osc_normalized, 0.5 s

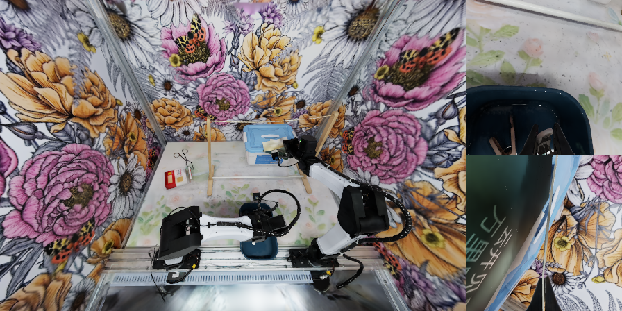R 518 -241 228, 93 19 -32, 22 41 89, 2. L 180 -81 82, 66 -20 -72, -2 -97 26, 17. Camera -67 58 795, 65 -1 -76, -1 -100 0

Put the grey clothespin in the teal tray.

[-0.001, 0.001, -0.049, 0.000, -0.003, 0.000, 1.00, 0.000, -0.002, -0.093, -0.001, 0.001, 0.003, 0.69]
